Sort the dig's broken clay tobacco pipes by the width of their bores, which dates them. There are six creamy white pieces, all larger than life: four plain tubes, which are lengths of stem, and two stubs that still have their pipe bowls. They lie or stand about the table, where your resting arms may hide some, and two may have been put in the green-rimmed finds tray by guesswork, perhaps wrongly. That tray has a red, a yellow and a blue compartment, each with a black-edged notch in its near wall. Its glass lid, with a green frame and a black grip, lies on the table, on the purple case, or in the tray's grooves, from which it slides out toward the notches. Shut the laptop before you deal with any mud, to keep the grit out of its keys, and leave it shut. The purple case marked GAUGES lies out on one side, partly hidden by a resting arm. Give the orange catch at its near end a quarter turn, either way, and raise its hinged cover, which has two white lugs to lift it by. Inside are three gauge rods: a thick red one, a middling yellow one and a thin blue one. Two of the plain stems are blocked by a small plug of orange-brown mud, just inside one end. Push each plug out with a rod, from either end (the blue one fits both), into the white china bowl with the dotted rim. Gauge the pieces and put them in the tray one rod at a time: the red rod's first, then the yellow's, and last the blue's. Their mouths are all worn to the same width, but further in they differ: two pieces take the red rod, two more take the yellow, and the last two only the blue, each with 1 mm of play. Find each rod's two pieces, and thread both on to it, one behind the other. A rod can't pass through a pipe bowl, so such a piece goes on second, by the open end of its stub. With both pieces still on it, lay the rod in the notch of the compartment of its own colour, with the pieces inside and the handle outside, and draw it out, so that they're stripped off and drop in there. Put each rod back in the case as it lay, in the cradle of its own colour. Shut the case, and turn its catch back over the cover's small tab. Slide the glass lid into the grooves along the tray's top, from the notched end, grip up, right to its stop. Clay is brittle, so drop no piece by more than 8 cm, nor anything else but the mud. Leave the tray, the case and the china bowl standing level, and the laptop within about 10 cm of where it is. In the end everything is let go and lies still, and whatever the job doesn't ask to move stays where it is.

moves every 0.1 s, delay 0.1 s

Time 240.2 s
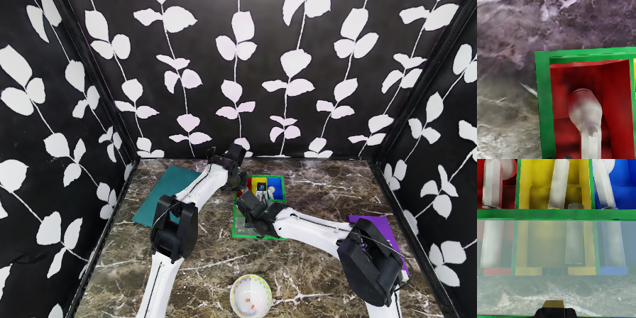C545 R517692361505577563600500492012 L496692392515591538599488489005

L500509497
L500509497
L499509497
L499509497
R499500500500500500514 L499496496497501501500
R499499500500500500510 L499483495497501501500
R499499500500500500509 L484472486498502501508
R498494503 L470460478500503500508
R498496490497500501500 L450455465501503500518
